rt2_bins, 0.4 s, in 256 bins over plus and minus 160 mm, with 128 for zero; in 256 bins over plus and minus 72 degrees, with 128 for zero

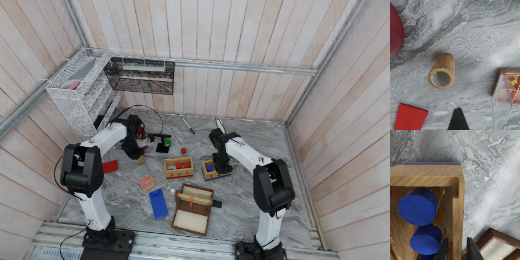R 319 -137 80, 0 0 -100, -95 -33 -1, 19. L 345 277 89, 0 1 -100, -67 -74 -1, 0. Camera -106 -41 880, 64 4 -77, 9 -100 2

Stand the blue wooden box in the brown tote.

0 128 128 128 128 128 128 201 111 129 134 129 128 151 255
